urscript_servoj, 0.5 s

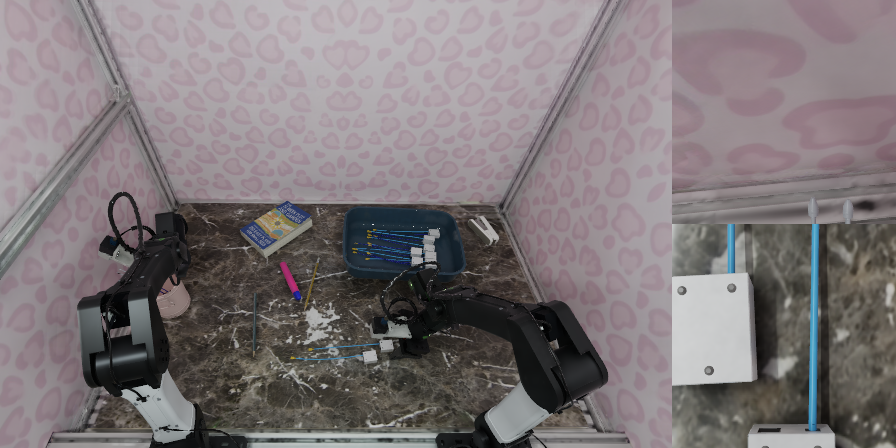R joints 19 93 45 -33 -30 -73, 231 -129 21, -5 53 -85, 100 9 -1, 55. L joints 12 99 70 -35 -52 -57, 350 516 146, 9 82 -56, 99 -12 -2, 12. Camera -133 39 890, 66 -3 -75, -2 -100 3
servoj([0.3345, 1.6147, 0.7829, -0.5781, -0.5223, -1.2669]) # right
rq_move(99) # right
servoj([0.2036, 1.7263, 1.2215, -0.6028, -0.9103, -0.9994]) # left
rq_move(221) # left

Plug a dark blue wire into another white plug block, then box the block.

rq_move(100) # right
servoj([0.2015, 1.7577, 1.2237, -0.6054, -0.9097, -1.0033]) # left
rq_move(218) # left
